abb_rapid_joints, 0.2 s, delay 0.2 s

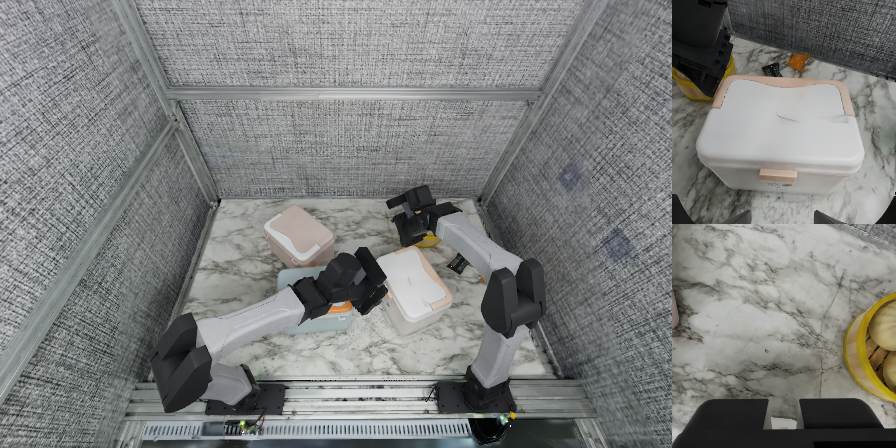R joints 19 108 93 -45 -5 -8, 412 -158 140, 45 24 -86, 46 -89 0, 0. L joints -53 81 57 -8 10 6, 223 -38 177, 36 -78 -52, -90 -43 1, 54. Camera -121 66 900, 63 -1 -77, -1 -100 0
T_ROB_R: MoveAbsJ [18.7,107.6,92.8,-44.8,-4.7,-7.7], vmax, fine, tool0;
T_ROB_R: g_MoveTo 0.0;
T_ROB_L: MoveAbsJ [-53.5,80.8,56.7,-7.8,9.8,5.7], vmax, fine, tool0;
T_ROB_L: g_MoveTo 53.7;

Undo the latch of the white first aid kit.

T_ROB_R: MoveAbsJ [17.4,102.4,93.1,-50.2,-6.0,-9.5], vmax, fine, tool0;
T_ROB_L: g_MoveTo 54.4;
